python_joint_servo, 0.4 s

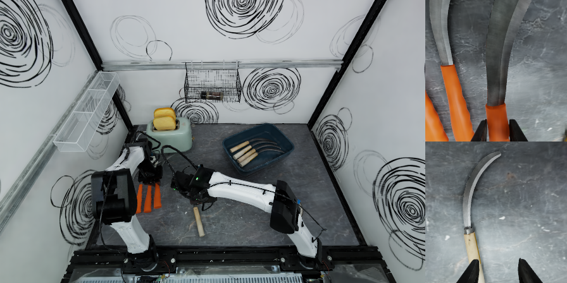R joints 67 126 115 -74 18 60, 214 91 127, 32 -4 -95, 11 -99 8, 38. L joints 6 102 72 -63 6 -2, 305 320 73, -4 -12 -99, 13 -98 11, 20. Camera -125 61 883, 65 -1 -76, -1 -100 0
right.servo_j([1.177, 2.192, 2.012, -1.296, 0.313, 1.046])
right.gripper.move(0.038)
left.servo_j([0.111, 1.784, 1.260, -1.102, 0.103, -0.028])
left.gripper.move(0.020)

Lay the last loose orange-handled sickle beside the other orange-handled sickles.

right.servo_j([1.268, 2.280, 2.078, -1.304, 0.275, 0.993])
right.gripper.move(0.039)
left.servo_j([0.120, 1.770, 1.252, -1.099, 0.096, -0.014])
left.gripper.move(0.000)
